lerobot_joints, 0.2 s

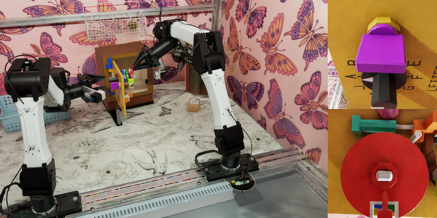R joints 11 123 122 -73 -57 108, 419 -77 256, -1 87 -50, -100 -3 -3, 13. L joints -14 108 52 55 58 92, 403 62 210, 32 -95 1, 1 0 -100, 42. Camera -685 148 715, 82 -26 -51, -30 -95 0
{"right_j1.pos": 11.2, "right_j2.pos": 123.0, "right_j3.pos": 122.2, "right_j4.pos": -72.6, "right_j5.pos": -57.3, "right_j6.pos": 107.6, "right_grip.pos": 14, "left_j1.pos": -13.7, "left_j2.pos": 108.0, "left_j3.pos": 51.6, "left_j4.pos": 55.3, "left_j5.pos": 58.2, "left_j6.pos": 91.6, "left_grip.pos": 45}

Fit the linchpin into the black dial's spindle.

{"right_j1.pos": 11.2, "right_j2.pos": 123.0, "right_j3.pos": 121.2, "right_j4.pos": -71.8, "right_j5.pos": -57.4, "right_j6.pos": 106.9, "right_grip.pos": 0, "left_j1.pos": -13.7, "left_j2.pos": 108.0, "left_j3.pos": 51.6, "left_j4.pos": 55.3, "left_j5.pos": 58.2, "left_j6.pos": 91.6, "left_grip.pos": 45}
